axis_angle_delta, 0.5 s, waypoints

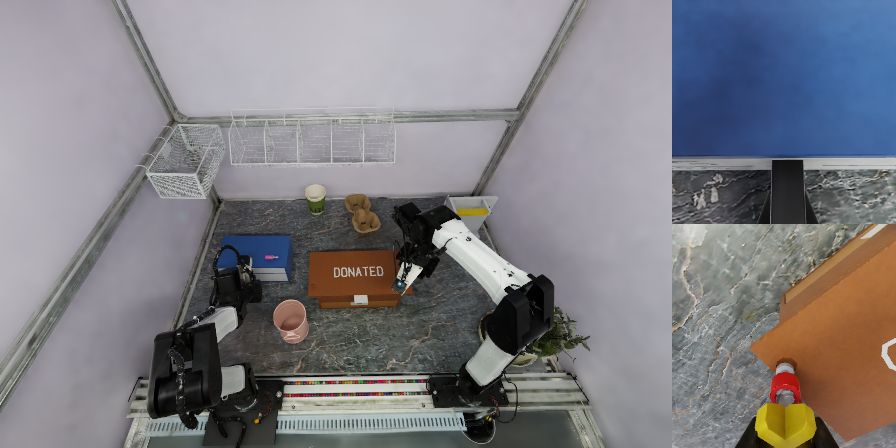R 280 -170 167, 1 -1 -100, 61 79 0, 29. L 322 337 42, 73 -1 -69, -1 -100 0, 9. Camera -115 52 888, 63 0 -77, -1 -100 -1

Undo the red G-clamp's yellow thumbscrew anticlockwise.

right position: -0.1 0.1 -0.2; rotation: 0.73 0.47 -0.49 0.6; gripper: 0.0
left rotation: -0.22 0.26 0.94 0.6; gripper: 0.3
